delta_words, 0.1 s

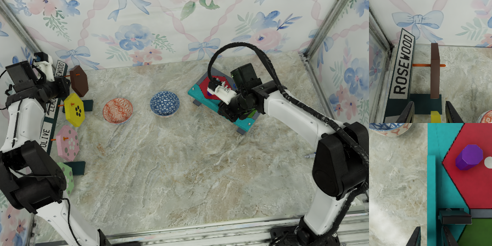R 121 741 441, -38 87 30, 62 0 78, 25. L -451 680 524, -1 64 77, 99 -9 9, 36. Camera 853, -2 88 47, 100 2 0

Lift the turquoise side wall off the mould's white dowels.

R right 0 tipaway 0 close 4 L right 1 down 1 away 2 tipaway 0 open 1
